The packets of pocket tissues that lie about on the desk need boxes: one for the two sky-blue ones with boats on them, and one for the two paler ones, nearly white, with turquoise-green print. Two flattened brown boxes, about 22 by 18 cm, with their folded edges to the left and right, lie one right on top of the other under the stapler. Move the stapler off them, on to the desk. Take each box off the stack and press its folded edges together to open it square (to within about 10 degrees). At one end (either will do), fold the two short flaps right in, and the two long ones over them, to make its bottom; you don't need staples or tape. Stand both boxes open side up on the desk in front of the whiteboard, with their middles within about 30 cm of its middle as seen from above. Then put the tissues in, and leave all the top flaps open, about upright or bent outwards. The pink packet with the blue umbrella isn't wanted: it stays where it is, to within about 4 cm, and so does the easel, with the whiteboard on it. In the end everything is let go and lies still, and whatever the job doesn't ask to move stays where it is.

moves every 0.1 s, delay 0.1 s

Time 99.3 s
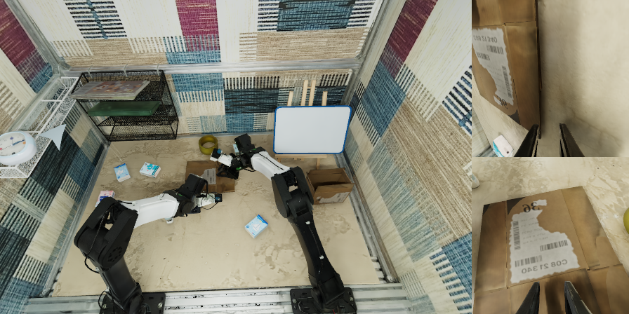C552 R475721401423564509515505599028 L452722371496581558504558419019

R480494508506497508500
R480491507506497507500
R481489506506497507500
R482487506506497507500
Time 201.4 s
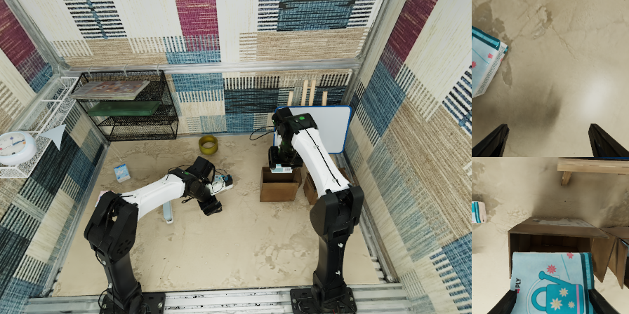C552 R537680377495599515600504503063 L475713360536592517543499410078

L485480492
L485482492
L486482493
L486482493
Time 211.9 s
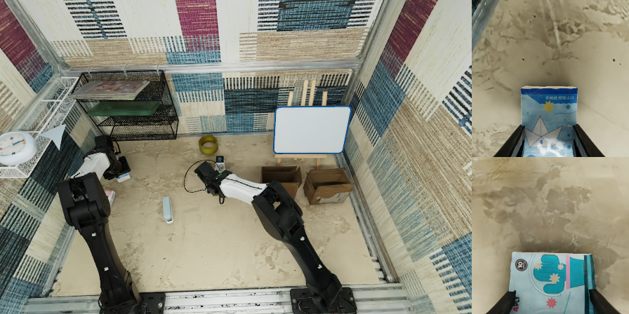C552 R480724389502581559600499498064 L365721403480591537588500548042

R499499502 L502512495497500499490
L503511495497500499490
L503510495497500499490
R505478494 L507490488497501499490
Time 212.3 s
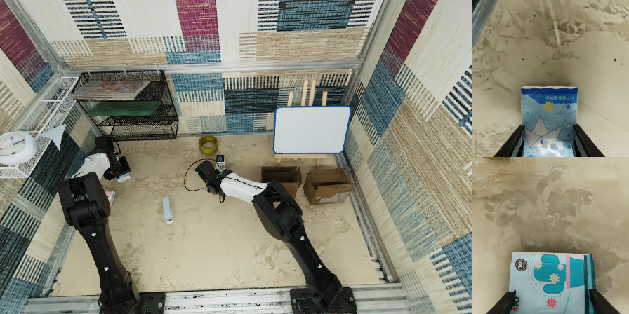C552 R480724390501581559600500498064 L365721403480590537588500548042

R511457489 L511470482497501499490
R517445488498499500490 L519467479497505499490
R522434489498500501490 L526465478497509499490
R524430493498500503490 L529464483499512500490
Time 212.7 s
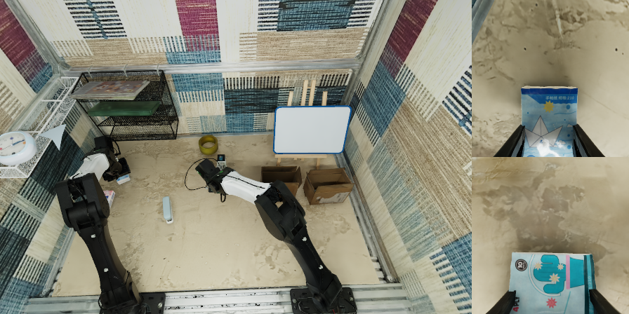C552 R483719388502583556600498499064 L367720399481592534588500548042

R519447496 L524465493502511501490
R519452494498499501490 L524463497504512501490
R521454490497498500490 L524460498506512502490
R524448489496498500490 L527457497507514502490
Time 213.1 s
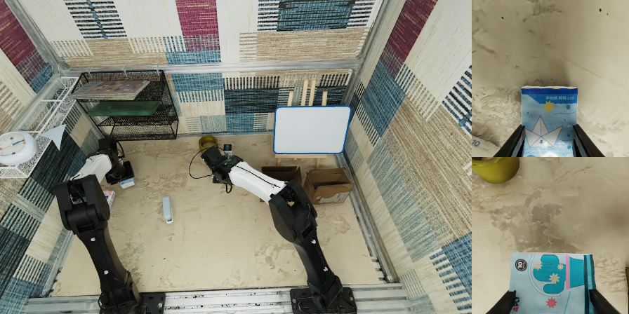C552 R489707388501585553600501496064 L374720394486594531592501540042

R518452491 L521458501508511502490
R521448493500498501490 L522456503509512502490
R524449491498498500490 L524456501509513503490
R525451489497498500490 L526457499508514503490
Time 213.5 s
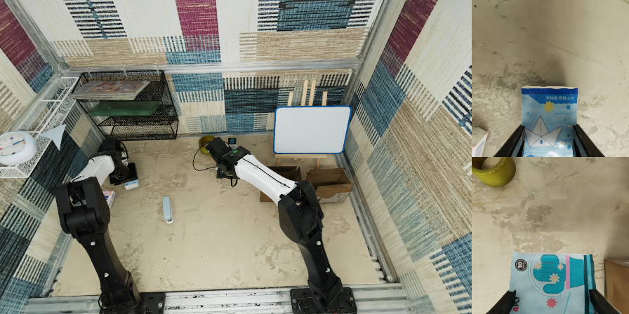C552 R493697387501587550600501497064 L381717391490595531595500531042

R529447488497498501490 L531454500509516502490
R533447485496497501490 L534454499509517502490
R529454486496497500490 L528458499509515502490
R531457485495497501490 L532459496508516501490
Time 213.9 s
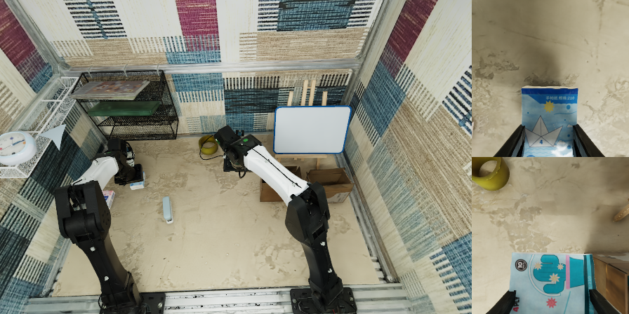C552 R501687386500589546600501497064 L390714388495594533598500517042

R533460483493497500490 L536460495508518501490
R538463480492497500490 L541461492508520501490
R541463481492497501490 L545460491508521501490
R541473479491496500490 L546462491508522500490
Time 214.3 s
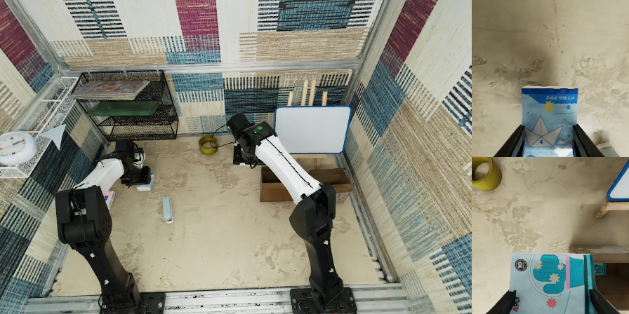C552 R510678385499592540600502496064 L401711384500594533600499501042

R540478477490496500490 L545464492508521500490
R539485477490495501490 L545467490508521500490
R538489478490495502490 L545469489508521500490
R538495478490495502490 L545470489508521499490
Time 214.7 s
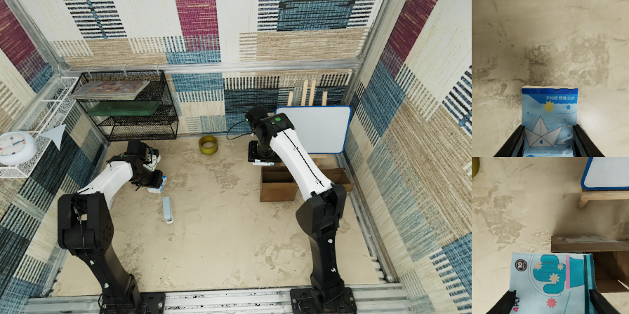C552 R523676383499596529600502496064 L415709380508594532598498481042

R538502477489495502490 L545471490509521499490
R532510479489495501490 L545473491509521499490
R526514483491495501490 L545474491509521499490
R514507486495495501490 L545475493509521498490
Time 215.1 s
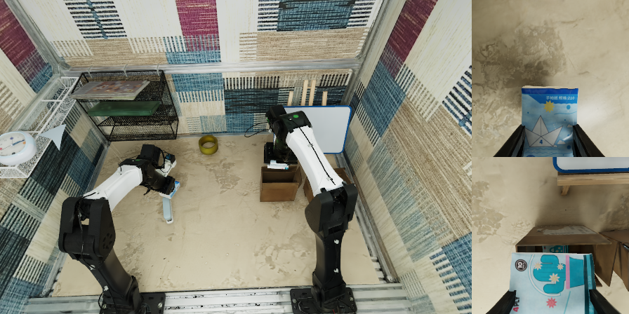C552 R535680380498598518600503495064 L429709374514595529592498462042

R505498489499495502490 L545476493510521497490
R500488493503495502490 L544478494510521497490
R499487493503496502490 L545480494510521497490
R499487492503497501490 L546481496510521496490
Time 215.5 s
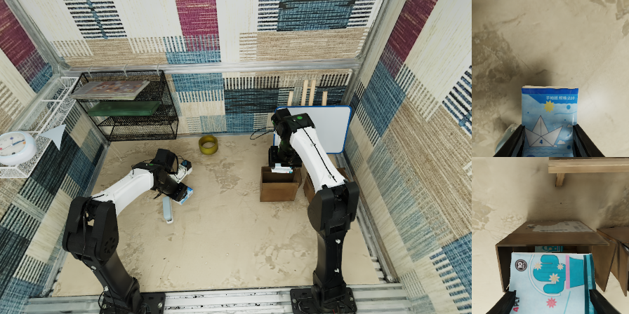C552 R538684379498599513600503497064 L442712369520595524583497444042

R500488492502498501490 L546484496510521496490
R501489493 L546488495509521496490
R500493495 L546493494508521496490
R500499497 L546497494507521496490
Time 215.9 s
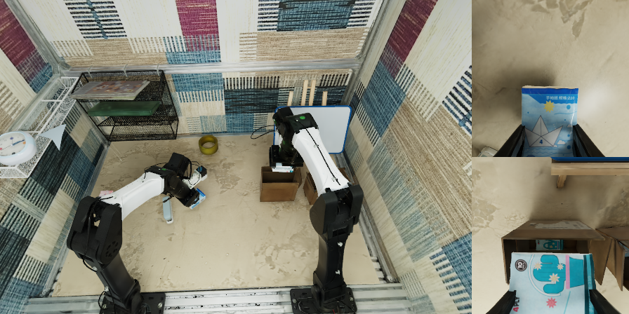C552 R538680378496599516600504498064 L455713365526594522570498429042

R500503498 L546500494506521496490
R500504498 L546500495506521495490
R500504498 L546499496506521495490
R500503499 L538504503507516495490
